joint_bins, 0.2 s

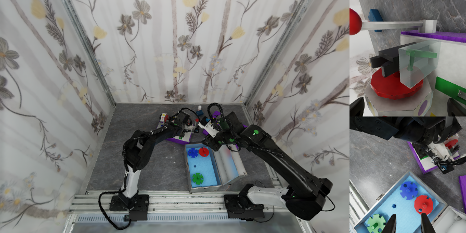R joints 39 70 80 -62 -8 -5, 226 -88 285, 36 48 -80, 74 -67 -7, 30. L joints -38 116 83 -14 -11 74, 445 5 112, 65 -25 -72, -68 23 -69, 95. Camera -127 73 901, 63 -1 -77, -1 -100 1

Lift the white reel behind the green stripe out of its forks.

128 128 128 128 128 128 79 128 132 131 129 128 128 255
